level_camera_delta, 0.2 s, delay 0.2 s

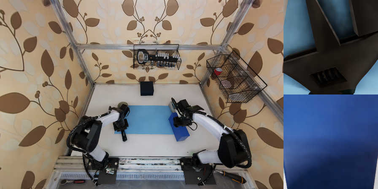R 276 797 387, -4 98 17, 99 1 16, 67. L -151 859 374, 0 100 0, 94 0 34, 27. Camera 881, 0 76 64, 100 0 0

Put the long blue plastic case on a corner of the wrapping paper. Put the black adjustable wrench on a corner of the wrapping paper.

R503507497498500498526 L499506497498500501549
